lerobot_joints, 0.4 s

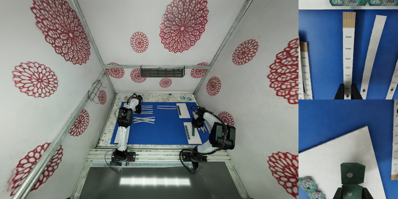R joints -16 94 58 -56 0 5, 260 -378 45, 0 0 -100, -36 -93 0, 23. L joints -12 132 106 -65 0 -102, 430 207 25, 0 0 -100, 100 -1 0, 8. Camera -94 83 881, 65 0 -76, 0 -100 0
{"right_j1.pos": -15.8, "right_j2.pos": 94.5, "right_j3.pos": 58.5, "right_j4.pos": -55.9, "right_j5.pos": -0.4, "right_j6.pos": 4.9, "right_grip.pos": 25, "left_j1.pos": -12.4, "left_j2.pos": 132.2, "left_j3.pos": 106.4, "left_j4.pos": -65.3, "left_j5.pos": 0.2, "left_j6.pos": -102.4, "left_grip.pos": 9}

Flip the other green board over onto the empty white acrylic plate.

{"right_j1.pos": -15.8, "right_j2.pos": 92.4, "right_j3.pos": 60.7, "right_j4.pos": -60.1, "right_j5.pos": -0.5, "right_j6.pos": 4.8, "right_grip.pos": 19, "left_j1.pos": -12.6, "left_j2.pos": 132.2, "left_j3.pos": 106.4, "left_j4.pos": -65.3, "left_j5.pos": 0.2, "left_j6.pos": -102.5, "left_grip.pos": 5}
